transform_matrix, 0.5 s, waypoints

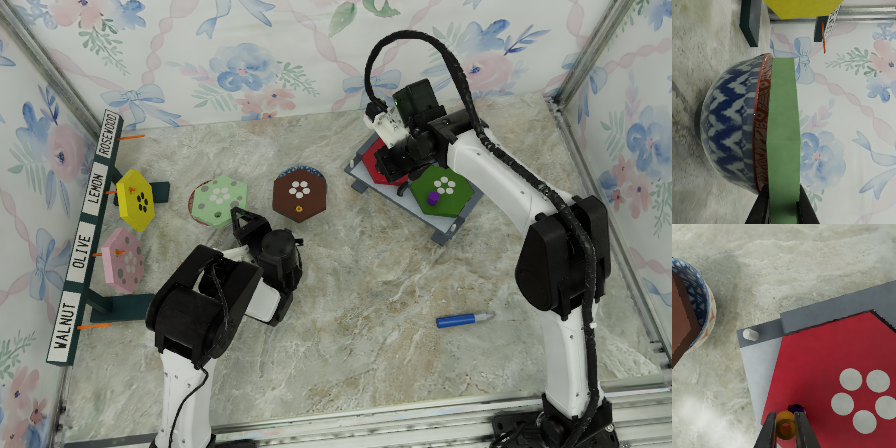R 512 -76 121, 38 35 -85, 52 -84 -12, 12. L 454 230 76, 84 54 -9, 8 5 100, 15. Camera 3 52 853, 47 -2 -88, -9 -100 -2
right matrix: 0.761 0.524 0.382 0.512 0.403 -0.844 0.355 -0.076 0.508 -0.116 -0.853 0.121; gripper: 0.012
left matrix: -0.541 0.076 0.838 0.454 0.841 0.053 0.538 0.230 -0.004 0.996 -0.093 0.076; gripper: 0.015

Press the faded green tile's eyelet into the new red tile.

right matrix: 0.765 0.523 0.377 0.512 0.404 -0.844 0.351 -0.076 0.502 -0.116 -0.857 0.113; gripper: 0.000
left matrix: -0.542 0.088 0.836 0.452 0.840 0.037 0.541 0.231 0.017 0.995 -0.094 0.073; gripper: 0.042
